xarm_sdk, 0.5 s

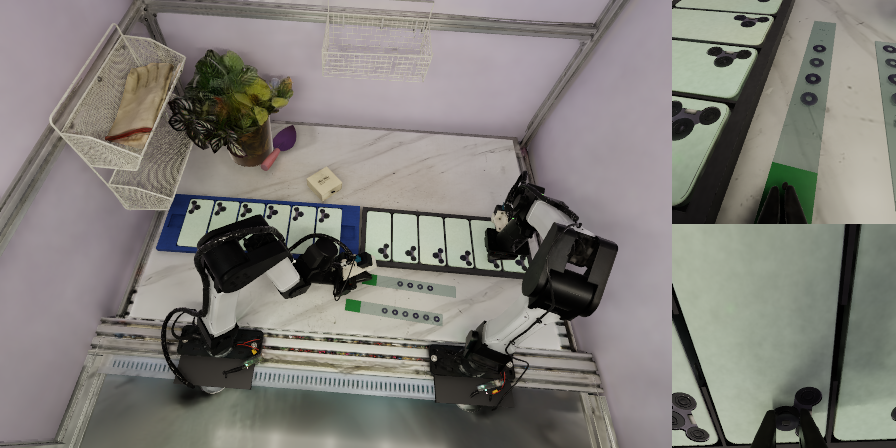R 279 -391 34, 0 1 -100, -6 -100 -1, 13. L 196 -46 14, 16 -86 -48, -98 -17 -1, 2. Camera -158 34 919, 49 1 -87, 7 -100 2
right.set_servo_cartesian([279.3, -390.6, 33.9, -179.7, 0.1, -3.4])
right.set_gripper_position(123)
left.set_servo_cartesian([196.1, -46.0, 13.7, -178.3, -61.4, -81.5])
left.set_gripper_position(17)

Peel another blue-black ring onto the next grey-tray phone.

right.set_servo_cartesian([276.7, -390.1, 25.4, -179.8, 0.1, -3.3])
right.set_gripper_position(58)
left.set_servo_cartesian([193.5, -42.2, 6.0, -180.4, -59.7, -79.7])
left.set_gripper_position(16)
